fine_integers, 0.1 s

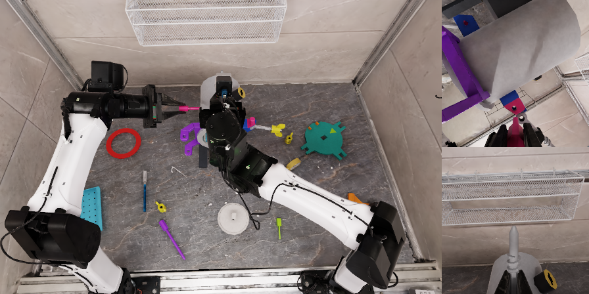R 431 14 356, 100 -2 -4, -2 -100 -4, 8. L 425 123 299, 24 -87 -44, 87 -1 50, 13. Camera 33 30 838, 45 -2 -89, -4 -100 0
43118,1428,35643,-22475,658,-21658,836,42475,12288,29893,16638,12067,-4462,1335

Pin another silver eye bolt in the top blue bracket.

42902,1453,35051,-22886,380,-21513,0,42484,12285,29880,16632,12054,-4475,0
